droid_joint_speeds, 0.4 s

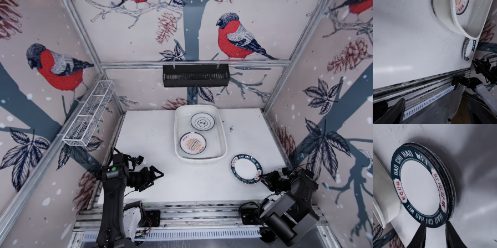R joints -53 58 28 -58 -40 3, 164 -339 69, 52 39 -76, -63 -42 -65, 25. L joints 15 49 44 -81 48 -5, 138 211 167, 23 -69 -69, 21 -65 73, 79. Camera -128 69 889, 64 -1 -77, -2 -100 -1

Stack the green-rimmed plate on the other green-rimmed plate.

[-0.01, -0.04, 0.66, -0.59, 0.30, 0.03, 0.16, 0.00, 0.00, 0.00, 0.00, 0.00, 0.00, 0.14]
